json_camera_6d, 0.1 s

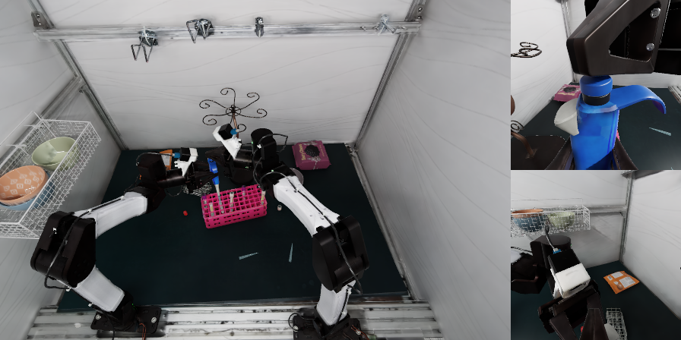R -137 -46 737, -95 -15 26, 28 -72 63, 0. L -139 3 803, 96 -19 20, 27 76 -59, 32. Camera 876, -1 -64 -77
{"right": {"position": [-0.137, -0.046, 0.737], "rotation": [-0.090, -0.676, -0.732, 0.284, -0.722, 0.632], "gripper": 0.000}, "left": {"position": [-0.139, 0.003, 0.803], "rotation": [0.045, -0.618, -0.785, 0.271, 0.764, -0.586], "gripper": 0.032}}

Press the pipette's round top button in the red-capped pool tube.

{"right": {"position": [-0.092, -0.053, 0.701], "rotation": [-0.074, -0.643, -0.762, 0.271, -0.749, 0.605], "gripper": 0.000}, "left": {"position": [-0.139, 0.004, 0.802], "rotation": [0.044, -0.621, -0.783, 0.270, 0.762, -0.589], "gripper": 0.000}}
